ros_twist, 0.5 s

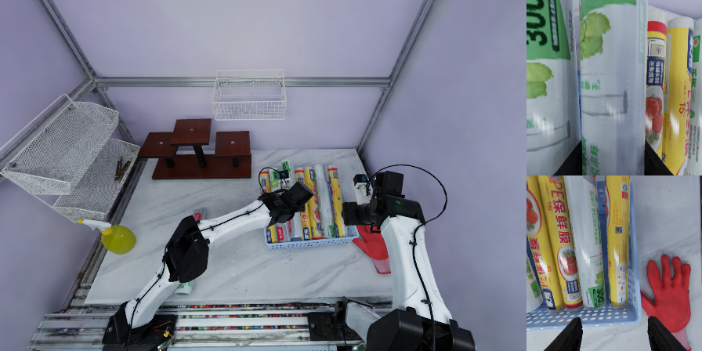R 285 -360 179, 47 1 -88, 1 -100 -1, 56. L 393 -178 106, 68 -24 -69, -4 -96 29, 47. Camera -50 -61 793, 63 -1 -78, -2 -100 0

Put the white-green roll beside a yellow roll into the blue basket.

right_twist: {linear: {x: 0.000, y: 0.000, z: 0.000}, angular: {x: 0.00, y: 0.00, z: 0.00}}
right_gripper: {position: 0.056}
left_twist: {linear: {x: -0.018, y: 0.012, z: 0.051}, angular: {x: 0.01, y: 0.01, z: 0.01}}
left_gripper: {position: 0.062}
